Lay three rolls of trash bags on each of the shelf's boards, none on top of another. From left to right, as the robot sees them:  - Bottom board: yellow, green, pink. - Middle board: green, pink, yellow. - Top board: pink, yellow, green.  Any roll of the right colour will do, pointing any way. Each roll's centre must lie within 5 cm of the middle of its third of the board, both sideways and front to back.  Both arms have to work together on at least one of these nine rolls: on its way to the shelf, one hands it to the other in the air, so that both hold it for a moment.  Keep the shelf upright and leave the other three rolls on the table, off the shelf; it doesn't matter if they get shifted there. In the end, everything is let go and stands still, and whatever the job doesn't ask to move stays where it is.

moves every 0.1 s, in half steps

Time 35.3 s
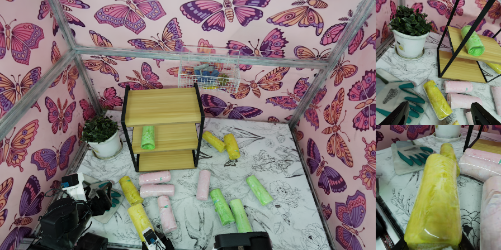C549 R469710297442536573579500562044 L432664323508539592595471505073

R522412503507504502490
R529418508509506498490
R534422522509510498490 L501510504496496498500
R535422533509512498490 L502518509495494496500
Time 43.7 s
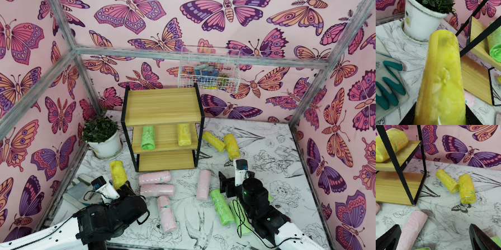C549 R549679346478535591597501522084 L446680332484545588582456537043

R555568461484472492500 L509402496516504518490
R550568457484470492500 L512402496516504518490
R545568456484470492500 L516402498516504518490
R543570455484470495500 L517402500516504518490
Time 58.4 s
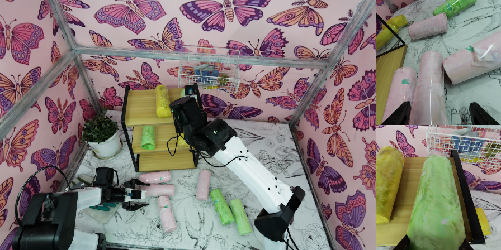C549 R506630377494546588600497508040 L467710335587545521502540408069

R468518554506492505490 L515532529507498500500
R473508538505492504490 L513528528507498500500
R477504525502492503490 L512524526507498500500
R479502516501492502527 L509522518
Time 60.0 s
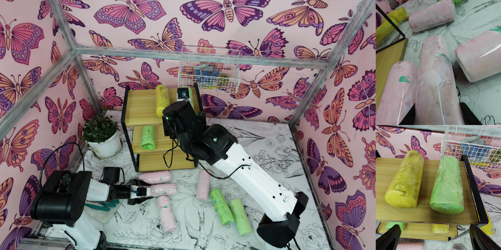C549 R500623365488543589599497515084 L469716342587545523502542409042

R510526414500504497500 L492434493
R506546425 L497422500500498497490
R499544436504506502500 L499422506498494494490
R497538440508504507500 L500420507494490492490
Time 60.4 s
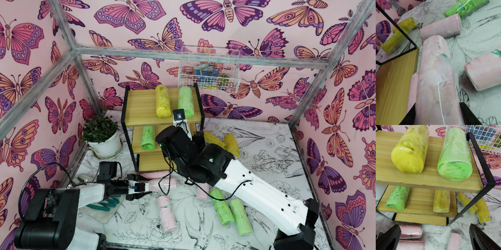C549 R499634353490547588598490516084 L469705343587543525504545411042

R498534441508504511500 L502416509493488490490
R499534443510504513500 L502408509493486488490
R497532447510504513500 L502406509493484488490
R496534448510504513500 L501406504490482487490
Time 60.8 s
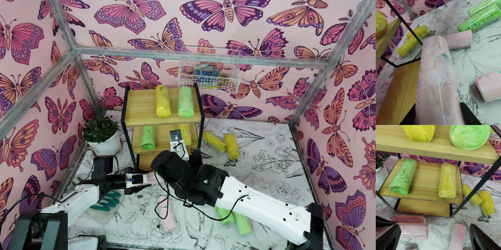C549 R497645344489547588598490518084 L469691344587539532512545411042

R496538448510502513500 L502404503490480487490
R499540448508502514500 L504404499490480487490
R499540448508502514500 L504404499490478487490
R497538450508502514500 L503404498489476486490
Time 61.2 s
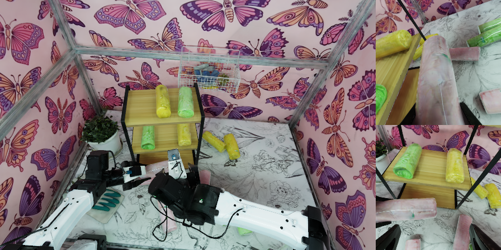C549 R496657336487546588598490520084 L470677344585535539523542412042

R497540450510502513500 L503402498489474486490
R498542451510502513500 L502402496491472484490
R498542451510502513500 L500400497491472484490
R499542453508502514500 L499402498491470484490
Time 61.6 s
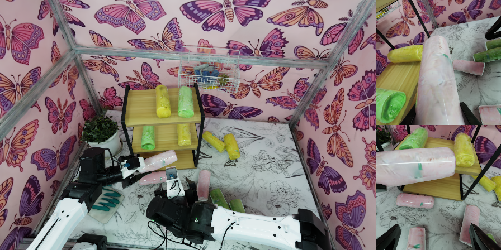C549 R494668328484545588597491522084 L471663343583531547536537414042

R498542451508502514500 L499400498492470483490
R498546451508500514500 L498400497494468485490
R497550452510500513500 L498400497494466485490
R497556452508500511500 L496396498495464484490
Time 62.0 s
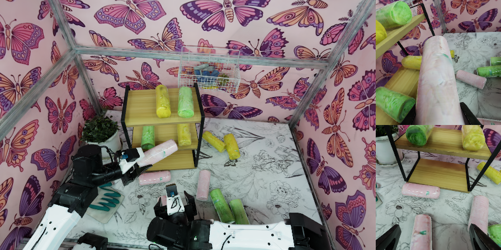C549 R493678320480543588597494525084 L473649341578528556548531418041

R495558454509500508500 L493398500494462482490
R495564454509500508500 L491398504494458482490
R498566454508500507500 L488396507494454482490
R498566454508500507500 L483398518491450482490
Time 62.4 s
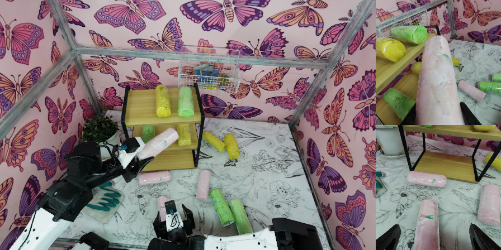C549 R491689312476541588596495528084 L475634338572525565560524424041

R498564454509500508500 L479402528490444483490
R499558458509500508500 L474414545488438484490
R501554462508500507500 L474430555485434486490
R503536470508500507500 L467442563483432488490
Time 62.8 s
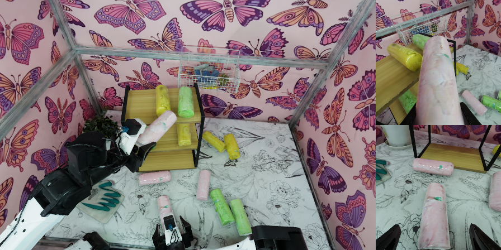C549 R490699306473539588595496531084 L476622342560526576575516435041

R506526478508502507500 L465444564485432486490
R509514488506502505500 L461450562486432488490
R511506494507504502500 L463456558486434488490
R512502496506504501500 L463460553489434488490
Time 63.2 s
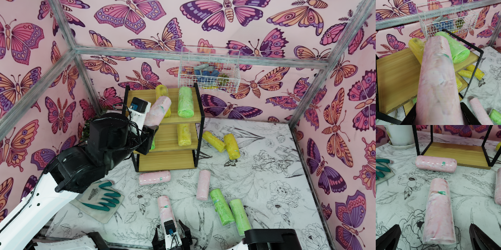C549 R489702303471538588595499532084 L476616353535535587592507461041

R513502498506504498500 L463468553487436490490
R513502498505502496500 L460488550486436491490
R512502496505502496500 L457498545485440494490
R512502496505502496500 L459502529489454496490
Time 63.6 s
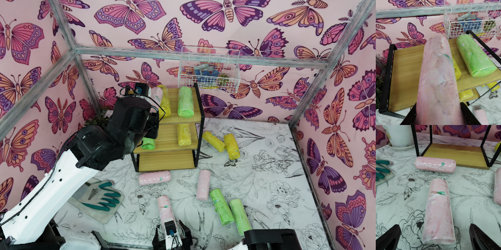C549 R489702303471536589595500531084 L475616361512544589599503485041

R512502499 L459502519493462498490
R510504500 L457500513496468498490
R507504502 L460496513498470497490
R503502500 L464498515499472498490
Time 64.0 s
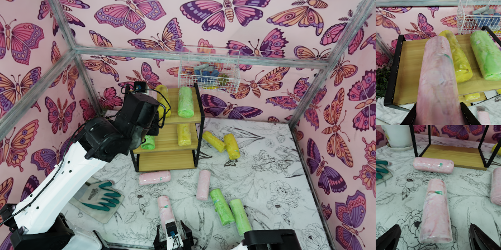C549 R490702303472535589595498530084 L472618363502549587600502497041

L468496511502478499490
L469494509502480499490
L467490510503480498490
L464490512503480500490
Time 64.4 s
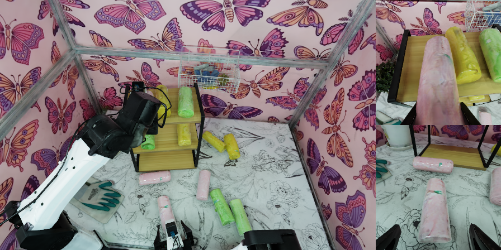C549 R490702303473535589595498530084 L470620364497552586600501503040

L468492511503482500490
L474490509506486501490
L479486508507488500490
L480484507507490500490
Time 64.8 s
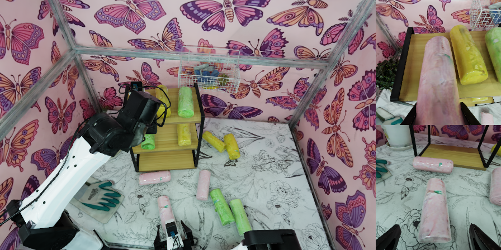C549 R490702303473535589595498530084 L469620364495553585600501505040

L480484507508490501490
L480484507508490501490
L485484506507492500490
L491486504507494500490
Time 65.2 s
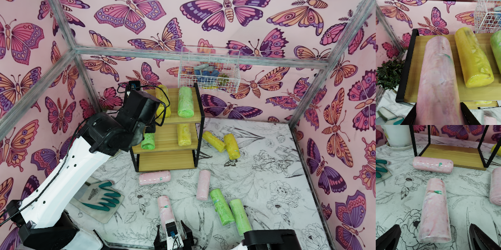C549 R490702303473535589595498530084 L467620365491552585600503509040

L497488502
L498488501
L503492500
L502494499
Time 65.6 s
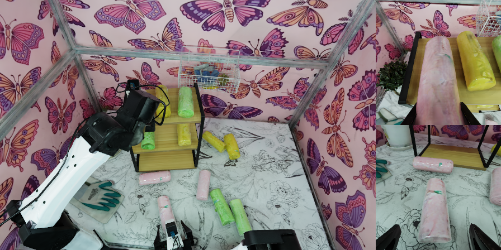C549 R490702303473535589595498530084 L466619365490550586599502511040

L502496499
L502498499
L500498497
hold
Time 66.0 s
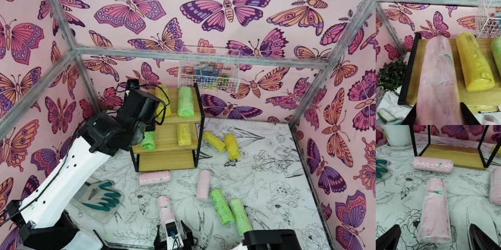C549 R490702303473535589595498530084 L466618365490549586599502511040

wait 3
R498510504 L498506511
R496520508 L497512525
R492540516 L495526549499500498490
R490554523498498501500 L497542565
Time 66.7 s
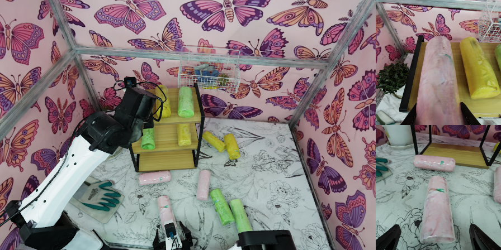C549 R489705303472535589595498530084 L464619369488548587599500513040

R492562526 L503550573496504501490
R493560528 L511554577497508502490
R490546523499498506500 L517552572497510502490
R487538520498498507500 L519552566495510504490
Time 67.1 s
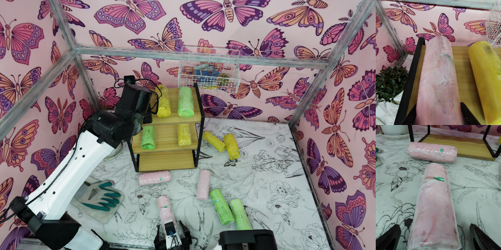C549 R489715307473536589595496530084 L461624378488548587599499514040

R489526516498498507500 L520540550497510502490
R492520513499498506500 L518530537497508502490
R497510510498498504460 L517526525495506504529
R500506507498498501460 L514526519494506502529
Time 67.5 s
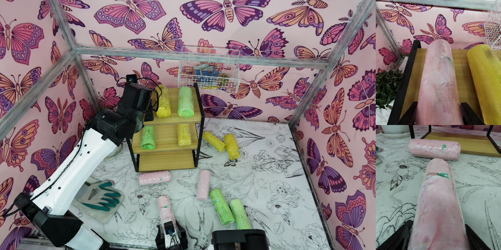C549 R487718308472536589595498531057 L462625382489547588599498513057

R504504505498498501460 L513528518492506503521
R504504505500500500478 L511528514492506503500
R505504506500500500484 L511528514491506504500
R505504506500500500484 L511526512494504505500
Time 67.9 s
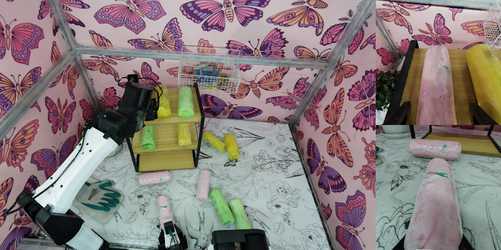C549 R487718308471535589595499531042 L463626383490548587599499512068

R505504504500500500484 L508520507494504505500
R505504504 L505502484
R503504500 L503488465
R503490500 L504472442
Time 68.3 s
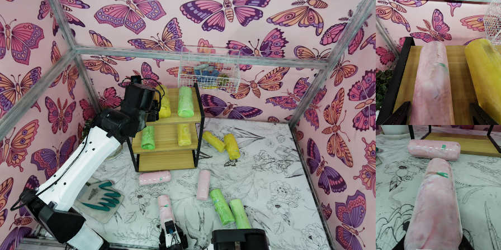C549 R488718309471535589595499531042 L465629383491550586600501510068

R503476498 L502452423
R504454495 L492438410503502500505
R504430492 L480434407507506502505
R504416509501500504490 L468460401506518508500
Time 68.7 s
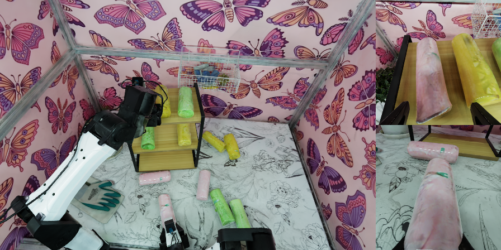C549 R489714309472536589595497532042 L467622372496549587600501504072

R508416527503502508490 L470484400506528511500
R512428549506502508490 L476520408502538516500
R520440563506502505490 L489532423504546515500
R517446570505502506490 L499546443505552514500
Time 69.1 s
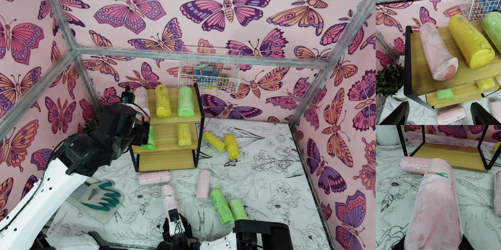C549 R492707317474535590596497529042 L462625358508550586599509486072

R509442568503500510490 L505554454506554511500
R503448570501498512490 L505558466507556510500
R504458572501498512490 L511558472509558508500
R503468573500498510490 L514558479510558507500
